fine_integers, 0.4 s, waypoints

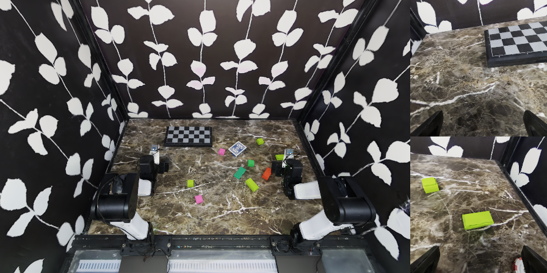R 365 -347 70, 85 -28 -46, -22 -96 17, 93. L 384 316 75, 88 4 -46, -2 -99 -13, 93. Camera -136 81 884, 64 -1 -77, 0 -100 2
36545,-34717,7034,24725,-1458,14622,9280,38354,31622,7523,-26007,1297,-15671,9280

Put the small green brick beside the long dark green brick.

36498,-33385,8743,25361,-1683,13809,5998,38261,31615,10116,-26032,1299,-15633,9280
